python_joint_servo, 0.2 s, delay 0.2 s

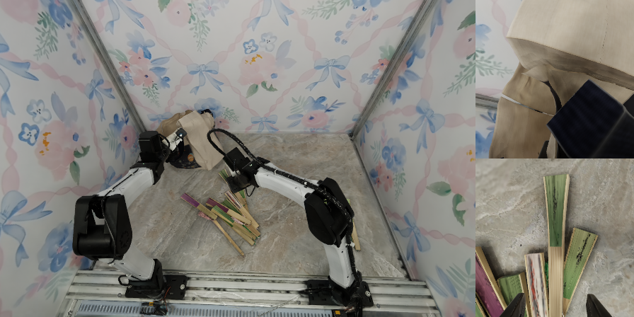R joints 45 119 96 -41 5 12, 366 42 101, 37 25 -89, 54 -84 -1, 49. L joints 3 94 61 11 -2 53, 500 328 214, 92 6 -39, -27 -62 -74, 6. Camera -94 2 850, 62 4 -78, 3 -100 -3
right.servo_j([0.789, 2.078, 1.674, -0.707, 0.092, 0.203])
right.gripper.move(0.049)
left.servo_j([0.046, 1.644, 1.066, 0.188, -0.034, 0.923])
left.gripper.move(0.006)

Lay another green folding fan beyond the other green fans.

right.servo_j([0.788, 2.116, 1.741, -0.745, 0.108, 0.210])
right.gripper.move(0.050)
left.gripper.move(0.000)
